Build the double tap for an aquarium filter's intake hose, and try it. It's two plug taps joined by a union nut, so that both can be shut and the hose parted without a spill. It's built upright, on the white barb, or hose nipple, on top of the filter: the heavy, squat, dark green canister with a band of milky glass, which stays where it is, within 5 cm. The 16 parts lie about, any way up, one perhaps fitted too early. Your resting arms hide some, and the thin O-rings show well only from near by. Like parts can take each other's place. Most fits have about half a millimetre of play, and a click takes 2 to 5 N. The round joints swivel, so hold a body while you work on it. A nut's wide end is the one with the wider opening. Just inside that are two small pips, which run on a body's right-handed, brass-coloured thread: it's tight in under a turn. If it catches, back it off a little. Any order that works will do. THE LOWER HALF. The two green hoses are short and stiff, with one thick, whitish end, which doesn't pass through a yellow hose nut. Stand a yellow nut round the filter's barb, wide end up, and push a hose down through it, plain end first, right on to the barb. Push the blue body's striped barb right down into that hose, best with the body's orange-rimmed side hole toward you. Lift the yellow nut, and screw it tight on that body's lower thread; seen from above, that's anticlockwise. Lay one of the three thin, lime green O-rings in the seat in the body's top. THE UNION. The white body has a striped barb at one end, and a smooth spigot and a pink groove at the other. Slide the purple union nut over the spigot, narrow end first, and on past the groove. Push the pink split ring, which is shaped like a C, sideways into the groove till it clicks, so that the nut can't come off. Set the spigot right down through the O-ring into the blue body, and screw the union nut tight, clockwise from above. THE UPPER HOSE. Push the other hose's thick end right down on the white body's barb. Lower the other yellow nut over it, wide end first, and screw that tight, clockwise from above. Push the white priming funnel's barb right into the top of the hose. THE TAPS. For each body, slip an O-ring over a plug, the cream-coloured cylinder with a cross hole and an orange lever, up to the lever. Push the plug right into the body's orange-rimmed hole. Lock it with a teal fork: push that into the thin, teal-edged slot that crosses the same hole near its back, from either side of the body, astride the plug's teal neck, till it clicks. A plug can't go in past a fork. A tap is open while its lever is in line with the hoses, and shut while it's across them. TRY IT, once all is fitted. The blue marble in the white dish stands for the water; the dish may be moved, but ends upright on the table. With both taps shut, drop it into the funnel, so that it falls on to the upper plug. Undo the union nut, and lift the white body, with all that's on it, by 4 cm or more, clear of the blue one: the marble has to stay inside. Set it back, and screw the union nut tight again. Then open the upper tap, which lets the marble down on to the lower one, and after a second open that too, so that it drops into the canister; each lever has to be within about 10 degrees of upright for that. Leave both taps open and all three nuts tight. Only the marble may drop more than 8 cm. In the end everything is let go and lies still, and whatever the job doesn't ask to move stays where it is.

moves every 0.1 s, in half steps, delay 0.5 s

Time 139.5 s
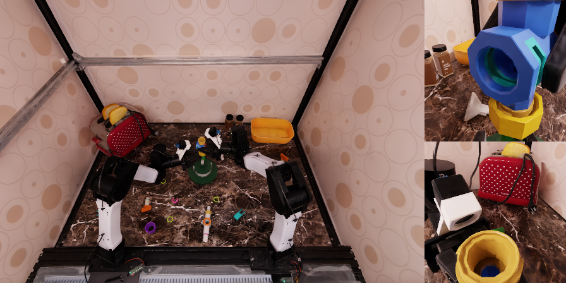C550 R486670386406522528528500596031 L486687387592508537538499407028

R487484466501488504490 L512476472509508493500
R486484468501488504490 L512476472509510493500
R486484468500486506490 L512476472509510493500
R486484468500486506490 L512476472509510493500
R487484466500486506490 L512476470509510493500
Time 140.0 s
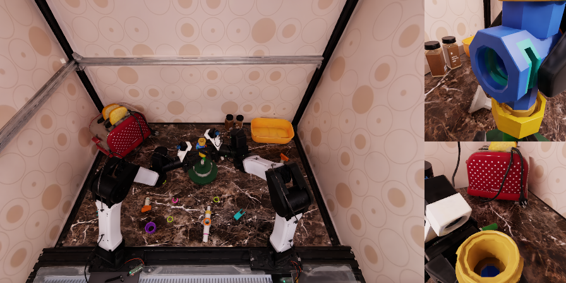C550 R487672387409523535536501593031 L486688387589510545545498411028

R488484468501486504490 L511476474509510493500
R488484468501486504490 L512478477508510494500
R488484468499486504490 L510480482508510494500
R486484468499486504490 L510480484508508496500
R488484468499486504490 L508482488508508496500
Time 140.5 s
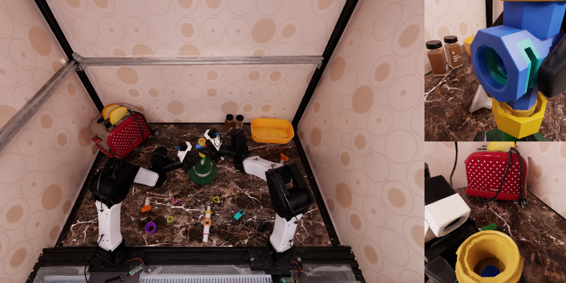C550 R487672387409523536537501593031 L486688387589510545546497411028

R486486468499486504490 L506492496
R486488468499486504490 L506494496504504499500
R486488468499486504490 L506496496504504499500
R488488468499486504490 L505496498506504502500
R486488468499486504490 L503494497
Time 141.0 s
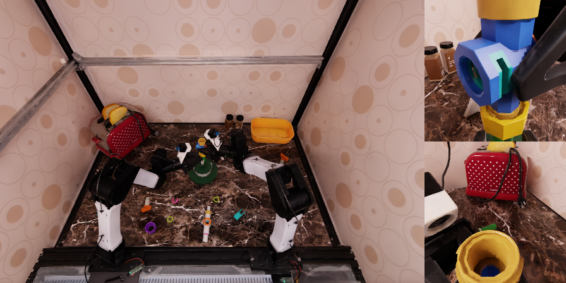C550 R487671387410523536537501593031 L487686385590506543544497410027

R486488468499486504490 L505496498
R486488468499486504490 L503496497
R486488468499486504490 L503496497
R486488468499486504490 L503496497
R486488468499486504490 L503496497
R486488468499484504490 L503496497
R486488468499484504490 L503496497501502498531
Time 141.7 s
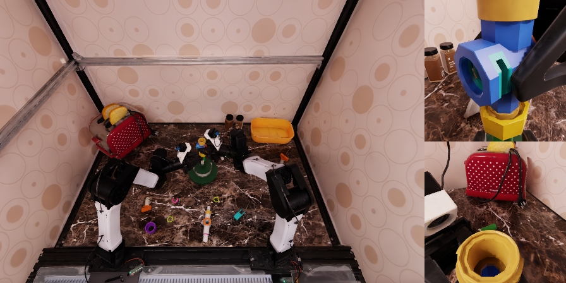C550 R487671387410523536537501593031 L487686385590506543544498410027

R486488468499484504490 L503496497501502498531
R487488466498484506490 L500496506501496498517
R486484468500484506490 L488524515488490504500
R486492468498484506490 L487556512478490507500
R486492468499484504490 L489554513478490507500
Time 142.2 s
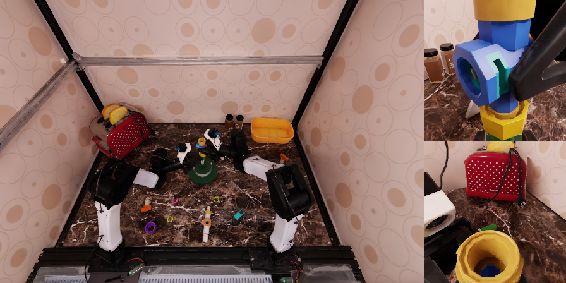C550 R487671387410523536538501593031 L487686384591506542542500409034

R486490468499484504490 L489552513480490508500
R485490469498484506490 L489552513480490508500
R487490470498486506490 L468556500485494507500
R486488472496486505490 L451558487487498506500
R486486472495486507490 L444558478490500505500
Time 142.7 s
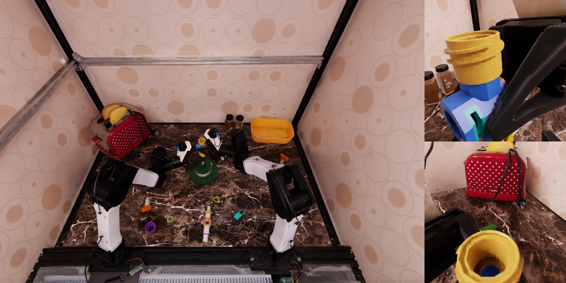C550 R487671387410523537538500593031 L489678383592499538538506408058

R486484472495486507490 L443556482488498504500
R486484472495486507490 L452548485488498504500
R486484472495486507490 L462546487488498504500
R486484472495484507490 L466546488485498505500
R486484472495486507490 L467546491485498505500
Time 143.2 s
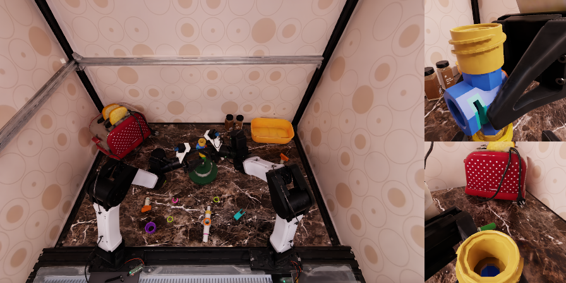C550 R487672386410523537538499593031 L487680382592500539539505408058

R486484472495486507490 L469546491485498505500
R486484472495484507490 L469544491485498505500
R486484472495484507490 L471546492485498505500
R486484472495486507490 L473546493483498505500
R486484472495486507490 L477542494485498505500
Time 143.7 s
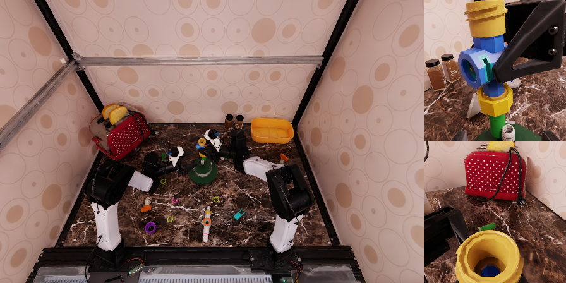C550 R487672386410523537538499593031 L480683379592499540540505409058

R486484472495486507490 L481542493485498505500
R486486472495486507490 L485542495483498505500
R486484472495486507490 L485542495483498505500
R486484472495486507490 L485542495483498507500
R486484472495486507490 L485542495483498507500
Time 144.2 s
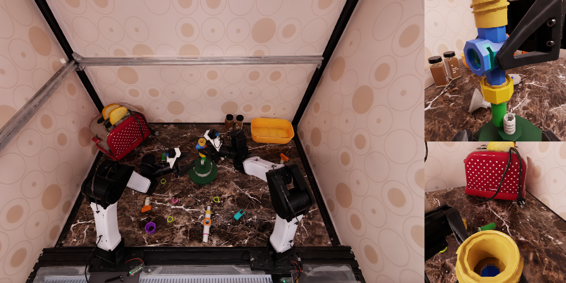C550 R487672386410523537538499593031 L477684379591499541541506409058

R486484472495486507490 L488538498485498505500
R486484472495486507490 L492528499488500504500
R486484472495486507490 L496520499490500503500
R486484472495486507490 L499516497493500502500
R486486472495486507490 L501512498
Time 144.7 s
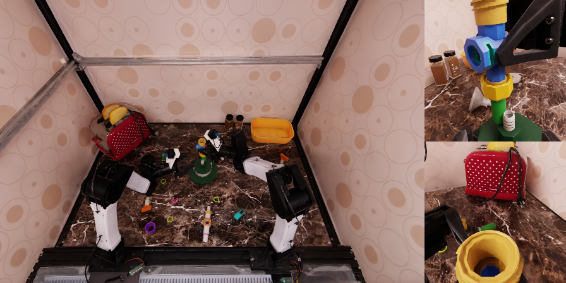C550 R487672386410523537538499593031 L476685378591500541541505409058

R486484472495486507490 L500506500
R486484472495486507490 L502504501
R486484472495486507490 L502504501
R486484472495484507490
R486484472495486507490
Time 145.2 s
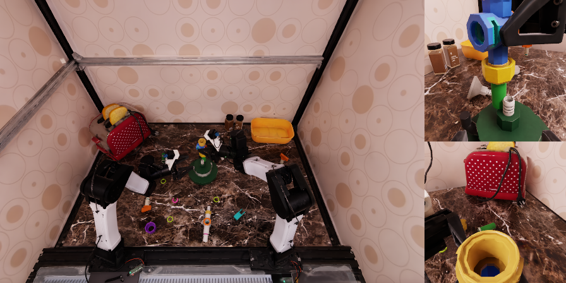C550 R487672386410523537538499593031 L475689378591504541541501409058

R486484472495486507490
R486484472495486507490
R486484472495486507490
R487490466496476505490
R488494462496468505490
R487498459496458505490
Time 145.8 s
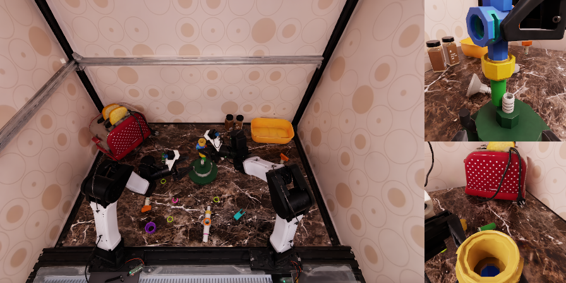C550 R487672386410523537537499593031 L475690378591505541541500409058

R489502460494452506490
R490506461492448506490 L495500507498508499500
R490512461490448505490 L493502513496516501500
R494514458488446504490 L486498527496522501500
R497514454486446504490 L480492538496524501500
R501512456485448505490 L483490543496528501500
R502512458483450505490 L486490540493532502500
R501508473487460506490 L498488531493536502500
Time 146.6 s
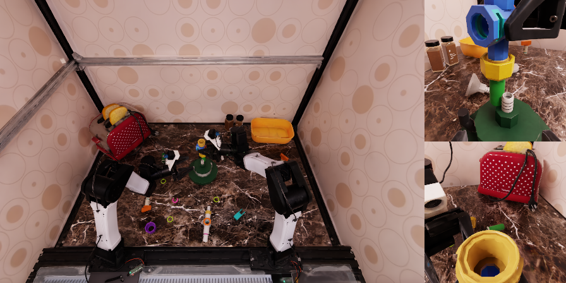C550 R486672385405523523523496597031 L475690378592505540540499408058

R500504487490470505490 L505484521493538502500
R501504485490480503490 L525484500494540500500
R503504486490488503490 L539484484494538500500
R505504487492492504490 L553484470496534501500
R504504489490494503490 L561482464500530500500
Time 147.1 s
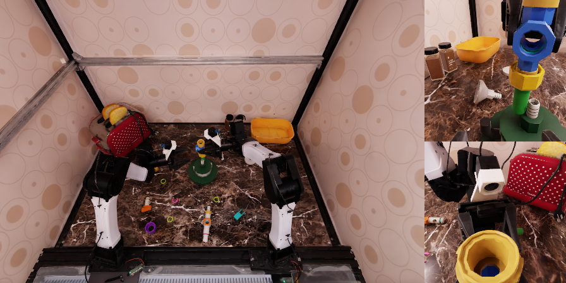C550 R485672384403524498497495600031 L472687389596504528528500404058

R503504491489496502490 L548486470500520500500
R503504492487496502490 L541490478498512499500
R503504492487498502490 L536494487497506501500
R503506492487498502490 L534492493
R503504492487498502490 L535494497
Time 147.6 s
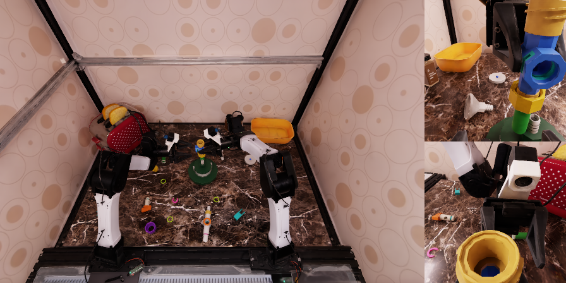C550 R485672384403523489488494599031 L477682390600503509509500400058

R503504492487498502490 L531494502
R503506492487498502490 L526496505497500501500
R503506492487498502490 L523498506
R503506492487498502490 L523500506
R503504492487498502490 L523500502496500501500
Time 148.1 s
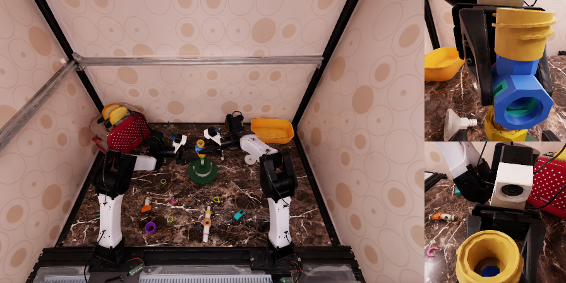C550 R485672383403523489487494599031 L485681386600503501501501400058

R503504492487498502490 L523500502
R503506492487498502490 L518498502496502501500
R503506492487498502490 L513496505
R503504492487498502490 L509494505
R503506492487498502490 L507496505
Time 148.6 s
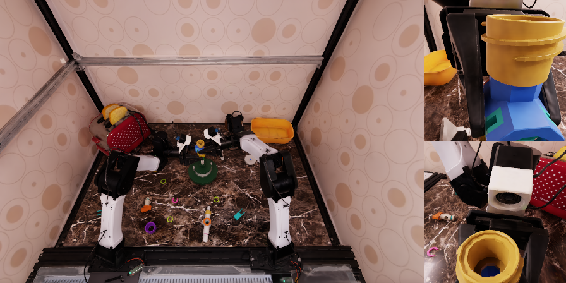C550 R485672383403523489487494599031 L490681385600503499499502400058

R503506492487498502490 L505496504
R503506492487498502490 L505496504
R503504492487498502490 L505498504
R503504492487498502490 L504500501
R503506492487498502490
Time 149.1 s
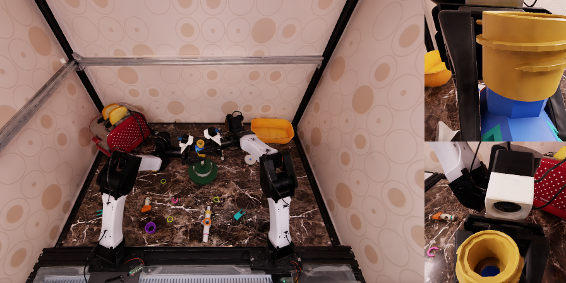C550 R485672383403523489487494599031 L492681385600503499499501400058

R503506492487498502490
R503504492487498502490
R503504492487498502490
R503504492487498502490
R503504492487498502490
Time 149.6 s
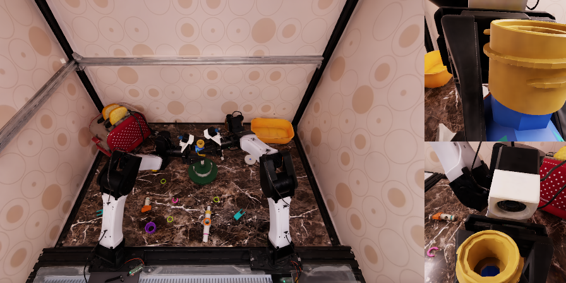C550 R485672383403523489487494599031 L492680385600503498498500400058

R503506492487498502490 L500500500503500499469
R503504492487498502490 L500500500503500499468
R503504492487498502490 L500500500503500499483
R503504492487498502490 L500500500503500499489
R503504492487498502490 L500500500503500499489
R503506492487498502490 L500500500503500499489
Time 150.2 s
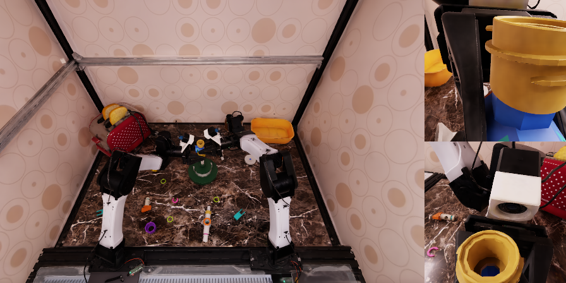C550 R485672383403523489487494599031 L492681385600503499499499400051

R503506492487498502490
R503506492487498502490
R503506492487498502490 L488496492505500504490
R503504492487498502490 L478494484507500509490
R501498509494508504490 L480490491508492507490
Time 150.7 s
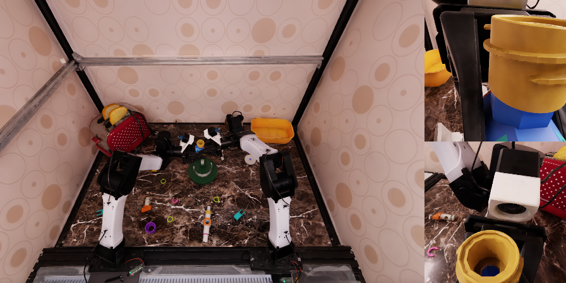C550 R485672383403523489487494599031 L492681385600503498498499400038

R498492523499516504490 L485488495507484505490
R500490532499522502490 L488486498506482502490
R499490534499534497490 L489482502504474501490
R501490532498542495490 L490480505500466500490
R505490534498550495490 L488480509498458499490
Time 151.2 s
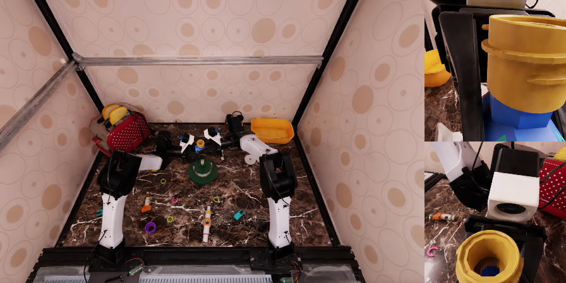C550 R485672383403522488487493599031 L492681385600504499499501400038

R512490538496556494490 L491478514494454498490
R519492543495560496490 L493476521491450497490
R522492546495560496490 L494476523491448497490
R525494543495558496490 L492480518489450496490
R527496537494554498490 L492484512489454496490
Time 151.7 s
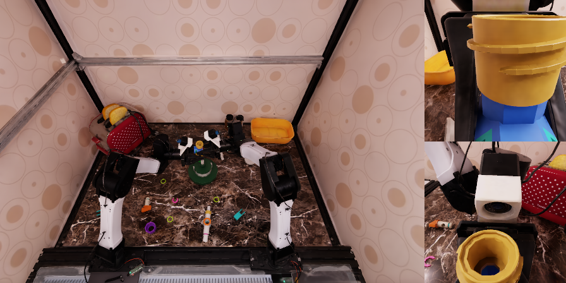C550 R483672382402517493492492599031 L490681384600504508507507401038

R527498533495546496490 L492488510488462498490
R528498535497540497490 L493494513487468500490
R527498543498538495490 L493498519487468502490
R525500545500538494490 L490502522489468502490
R522500546502538494490 L490502524490468503490
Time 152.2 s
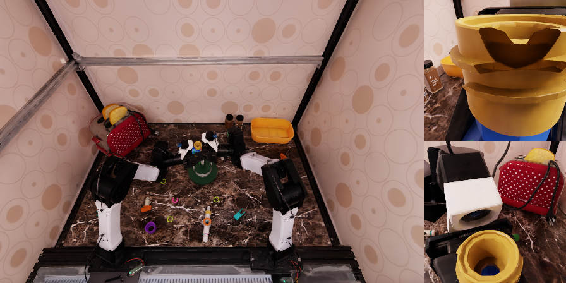C550 R482672381403518514513495599031 L490681383596504528528506404035

R521500550502536494490 L488502528492468504490
R520500552502536494490 L488502530492470504490
R519500553503536492490 L487502531492470504490
R519498553503536492490 L485502531492470504490
R519500553503536492490 L487502531492470504490
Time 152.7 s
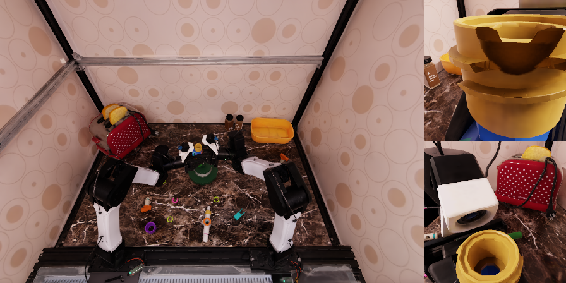C550 R483672378403518517517499599031 L491681380595505530530502405035

R519498553505536493490 L487502531492470504490
R519500553505536493490 L486502533494472504490
R519500553506536494490 L487502531497474503490
R521498554507536492490 L487502531499476504490
R519498553507536492490 L487502531499476502490
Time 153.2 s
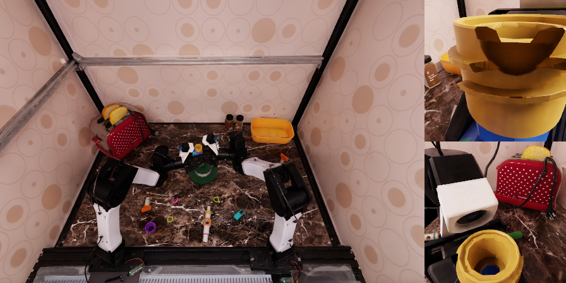C550 R483672378403518517517499599031 L491681380595505532531501405035

R519500553507536492490 L486502533499476502490
R519498553507536492490 L487502531499478502490
R500500500500500500490 L500500500500500500490
hold
hold
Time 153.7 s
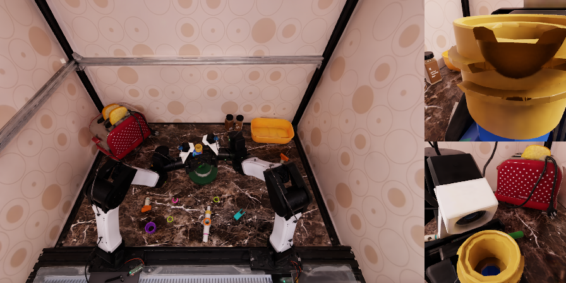C550 R483672378403518517517501598031 L491681380594506533534500406035

R501500504
hold
hold
L500500500
R501500504
hold
hold
R501500504
R501500504
R501500504
R501500504
R501500504
R501500504
R501500504
R501500504
R501500504
R501500504
R501500504
hold
R500500500500500500490
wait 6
R501504509496490499490 L499504508500514500490
R504508518492480499490 L499508515498528499490
R504508514494470500490 L499508510500540500490
R506510502498464499490 L501510498504552499490
R507512487504462501490 L498510487506556500490
R508512482506460502490 L495512483510560501490
R513514475505458504490 L491514482511560500490
R514514471505458504490 L490516482511560498490
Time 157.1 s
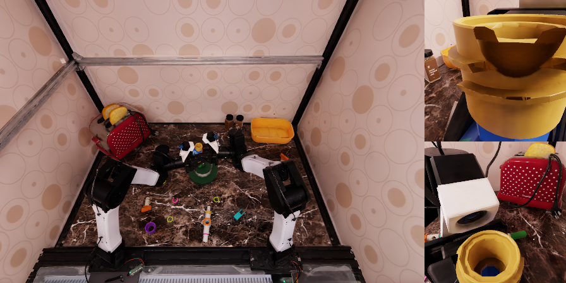C550 R483672379402518511512505599031 L492681381595507531531496405035

R514510479503464503490 L487514489510552497490
R511506487504472501490 L486512497508544496490
R510506491504480499490 L485510501508532496490
R508506494509486499490 L485508505508522496490
R504506499513490498490 L485506512510516495490
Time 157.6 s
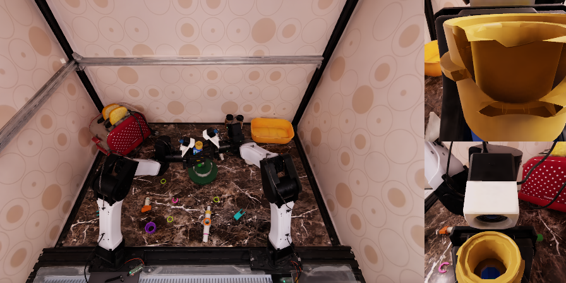C550 R483672380402518489490507599031 L493681380600507503503494400035

R502506505514492496490 L486502516511514493490
R501504509517494495490 L486502521513512494490
R501506509517496495490 L486502521513508494490
R502506507518498496490 L487502519515504493490
R500506506521498495490 L487502519515502493490
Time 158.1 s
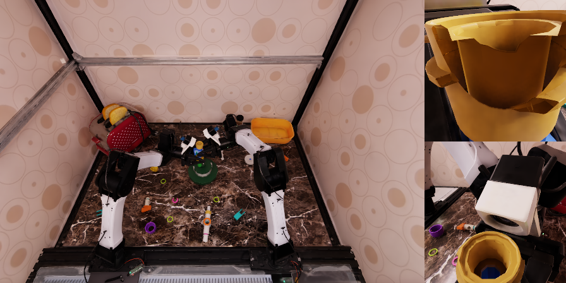C550 R483671379405515473474509596031 L493681378598507482483494402035

R500506506519500494490 L486502521515502493490
R499506508517500493490 L486502521515500493490
R499506508517500493490 L486500521513500492490
R499506508517500493490 L486500521513500494490
R499506508517500493490 L486502521513500494490
